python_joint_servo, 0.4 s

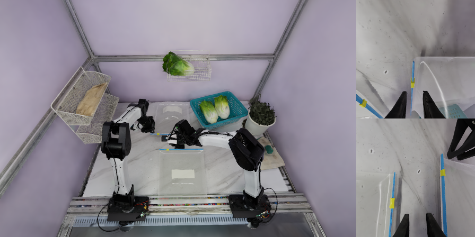R joints 47 113 74 -9 -12 -48, 325 94 78, 30 62 -73, 92 1 39, 21. L joints -7 116 92 -56 14 -97, 415 215 75, 12 -26 -96, 99 0 12, 21. Camera -162 52 874, 65 0 -76, -1 -100 -1
right.servo_j([0.815, 1.969, 1.293, -0.154, -0.202, -0.841])
right.gripper.move(0.021)
left.servo_j([-0.114, 2.025, 1.604, -0.983, 0.246, -1.701])
left.gripper.move(0.021)

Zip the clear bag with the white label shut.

right.servo_j([0.802, 2.113, 1.517, -0.199, -0.199, -0.838])
left.servo_j([-0.032, 2.181, 1.857, -1.247, 0.280, -1.581])
left.gripper.move(0.020)
